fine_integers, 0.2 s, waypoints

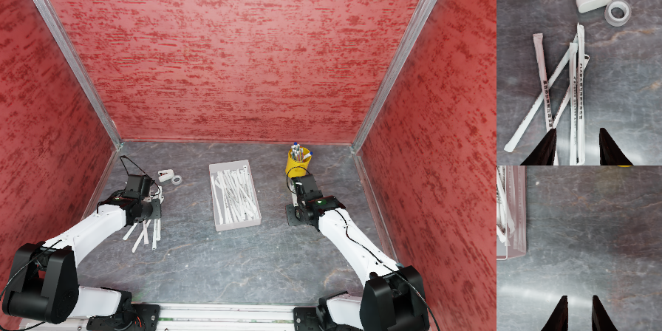R 296 -222 127, 44 6 -90, 19 -98 2, 20. L 322 284 85, 47 8 -88, 18 -98 1, 40. Camera -121 -55 894, 63 0 -78, 1 -100 1
29555,-22208,12747,-30264,-3022,-7047,2036,32203,28424,8536,-29958,-2733,-7680,3991

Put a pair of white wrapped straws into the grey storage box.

29287,-22479,13540,-29839,-3145,-7647,2120,32211,28491,8573,-29932,-2745,-7647,3986
